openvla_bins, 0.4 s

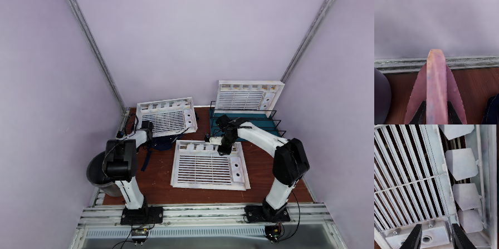R 197 151 855, -11 61 79, 31 -73 61, 35. L -361 125 891, -83 25 50, 10 -82 57, 19. Camera 861, -1 -63 -78

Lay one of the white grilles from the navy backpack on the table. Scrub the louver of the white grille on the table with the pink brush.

120 125 135 122 121 106 106 125 140 143 130 127 127 0
